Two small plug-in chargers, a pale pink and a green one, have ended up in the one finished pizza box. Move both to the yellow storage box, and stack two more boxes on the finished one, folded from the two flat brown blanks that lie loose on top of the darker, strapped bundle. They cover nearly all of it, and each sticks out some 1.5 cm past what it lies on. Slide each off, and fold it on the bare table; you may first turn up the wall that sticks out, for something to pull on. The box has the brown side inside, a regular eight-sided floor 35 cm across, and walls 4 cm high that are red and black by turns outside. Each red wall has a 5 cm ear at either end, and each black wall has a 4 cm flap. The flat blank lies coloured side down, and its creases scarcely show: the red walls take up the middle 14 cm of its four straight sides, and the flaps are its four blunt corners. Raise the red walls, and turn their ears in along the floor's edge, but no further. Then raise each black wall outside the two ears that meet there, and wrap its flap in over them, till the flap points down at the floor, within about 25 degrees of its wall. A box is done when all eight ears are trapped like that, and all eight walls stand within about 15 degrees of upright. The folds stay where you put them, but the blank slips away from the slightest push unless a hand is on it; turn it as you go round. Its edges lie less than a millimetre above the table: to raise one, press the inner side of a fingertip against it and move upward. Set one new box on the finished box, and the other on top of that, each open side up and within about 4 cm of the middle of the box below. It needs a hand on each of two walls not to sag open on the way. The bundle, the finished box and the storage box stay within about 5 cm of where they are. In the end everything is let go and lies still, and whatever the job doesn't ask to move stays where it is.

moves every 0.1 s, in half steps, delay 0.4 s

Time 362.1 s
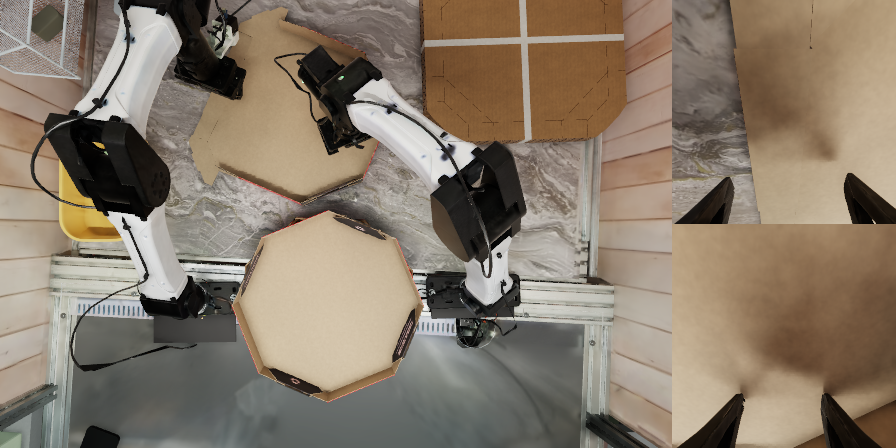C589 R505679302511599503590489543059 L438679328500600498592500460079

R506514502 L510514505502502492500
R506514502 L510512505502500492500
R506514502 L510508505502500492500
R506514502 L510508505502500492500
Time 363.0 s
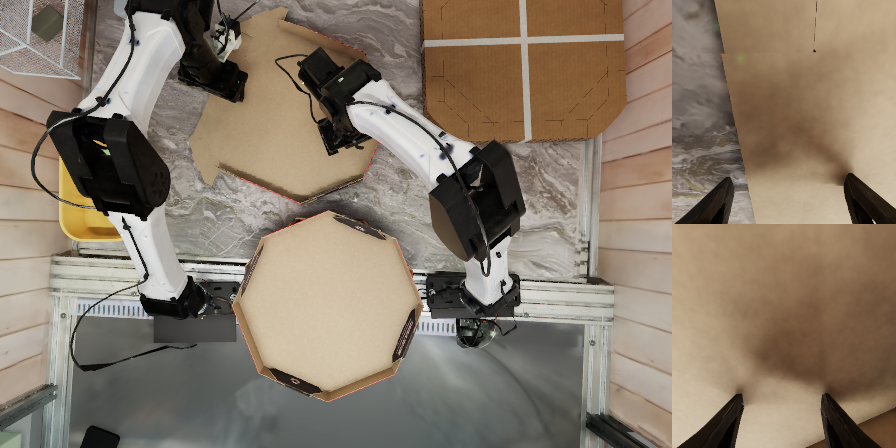C589 R505681302511599503590489543059 L438682328500600499591499459079

R506512500 L506506500
R506512500 L506506500
R506512500 L506506500
R506512500 L506506500
R506512500 L506506500
R506512500 L506506500
R506512500 L506506500
R506512500 L506506500
R500518500 L506508504500498498494
R496524502 L506508508500498498494
R496524502 L508508508502498500490
R496524502 L508508508502498502493
R496524502 L508508506502498502489
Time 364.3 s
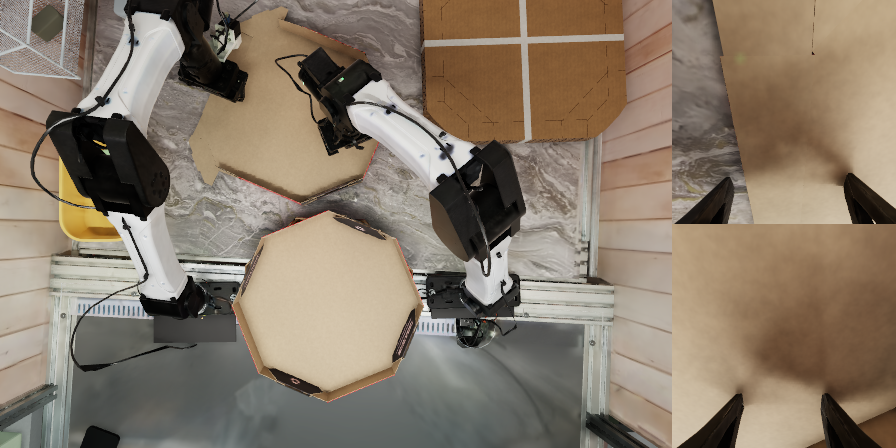C589 R505681302511599503590489543059 L438682328501600500591499460078

R496524502 L504510504500498504493
R496524502 L502510502500498504489
R496524502 L502510500500498506493
R496524502 L500510500500498506491
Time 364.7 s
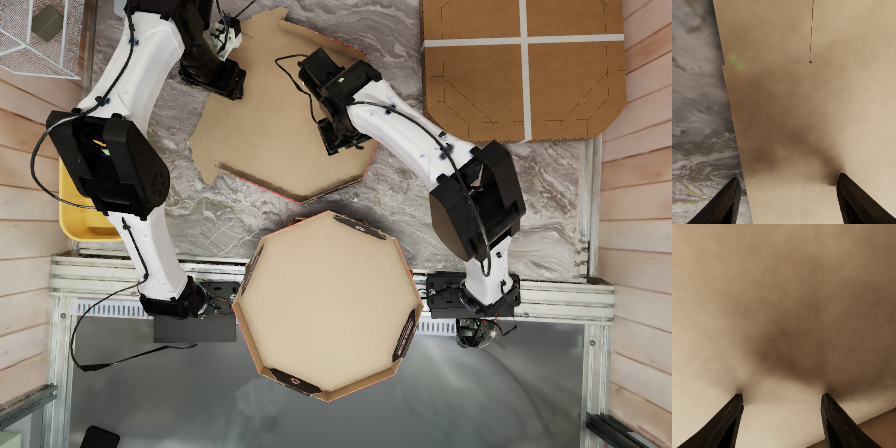C589 R505681302510599503590489542059 L439682329502600501592498460065

R496524500 L500510500500498508494
R496524502 L500508500503498512493
R496524502 L500508498503498516500
R496524502 L502504498507500528500
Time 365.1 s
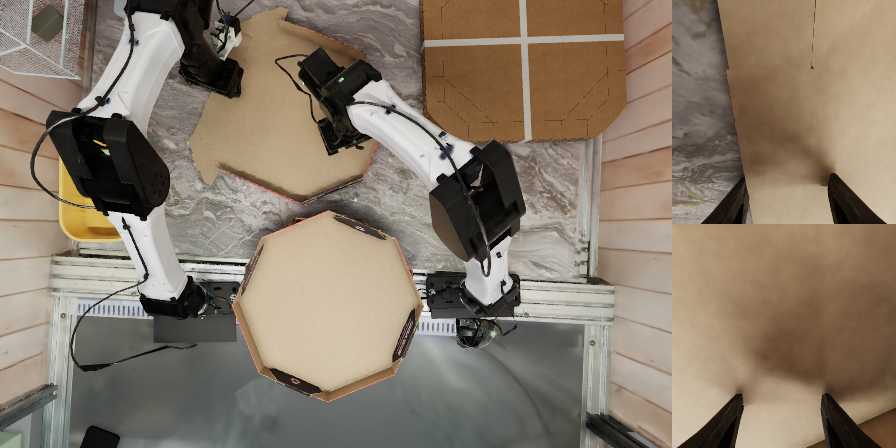C589 R505681302510599503590489542059 L438682330502600502592499460055

R496524502 L504502496512500537500
R496524502 L502500496514500545500
R496524502 L500498498517500549500
R496524502 L500504498507498526500
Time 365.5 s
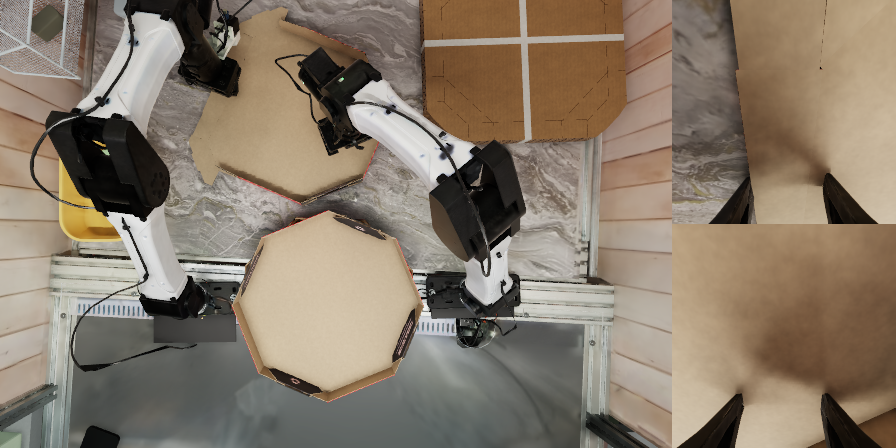C589 R505681302511599503590489542059 L438682330499600503592503461049

R496524502 L500510498498498502500
R496524502 L498516498489498477517
R496524502 L500518500484498463517
R496524502 L506518498482500459510
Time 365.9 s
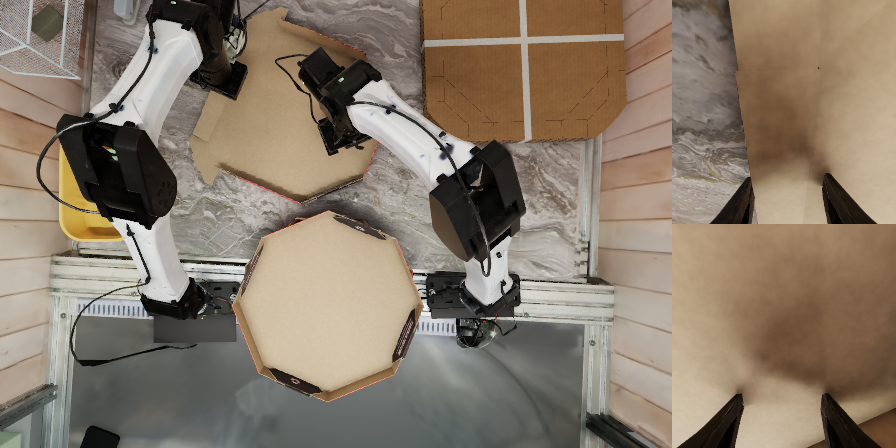C589 R505681302511599503590489542059 L439681330479597510589523461048

R496524502 L514516493482502463500
R496524502 L522510491487504477485
R496524502 L525504489491504488485
R496524502 L523490489494504492489
